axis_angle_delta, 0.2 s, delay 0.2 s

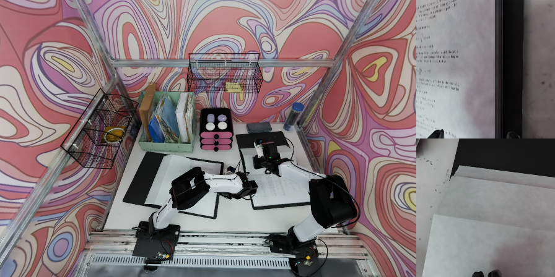R 391 -166 72, 61 21 -77, 31 -95 -1, 1. L 225 45 37, 41 48 -77, -10 -82 -57, 43. Camera -143 38 891, 63 8 -77, 9 -100 -2

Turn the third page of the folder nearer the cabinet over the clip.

right position: 1.3 -0.2 3.8; rotation: 0.26 -0.97 0.01 6.2; gripper: 0.1
left position: 0.5 0.3 -0.3; rotation: 0.52 -0.85 -0.01 2.2; gripper: 4.4
